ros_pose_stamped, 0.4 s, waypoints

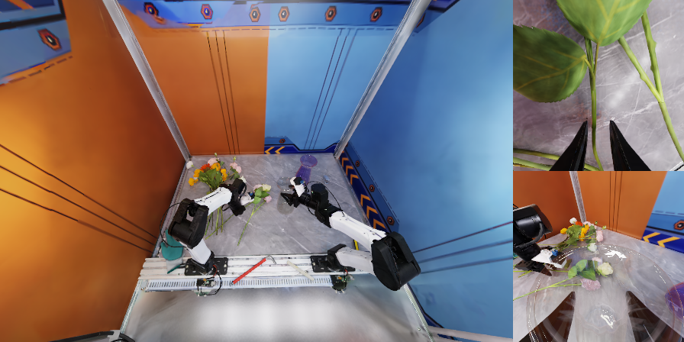R 314 -105 173, 66 68 -33, 70 -71 -8, 69. L 270 156 34, 6 -15 -99, -84 -54 3, 30. Camera -133 59 878, 64 -1 -77, -2 -100 -1
right_pose: {position: {x: 0.3136, y: -0.1048, z: 0.1731}, orientation: {x: -0.762, y: -0.287, z: -0.524, w: 0.249}}
right_gripper: {position: 0.0689}
left_pose: {position: {x: 0.2702, y: 0.1556, z: 0.0343}, orientation: {x: 0.874, y: -0.479, z: 0.063, w: 0.049}}
left_gripper: {position: 0.0295}

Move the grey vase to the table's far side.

right_pose: {position: {x: 0.3715, y: -0.0958, z: 0.2215}, orientation: {x: -0.719, y: -0.276, z: -0.592, w: 0.239}}
right_gripper: {position: 0.0274}
left_pose: {position: {x: 0.2804, y: 0.1467, z: 0.0218}, orientation: {x: 0.871, y: -0.481, z: 0.082, w: 0.048}}
left_gripper: {position: 0.0287}
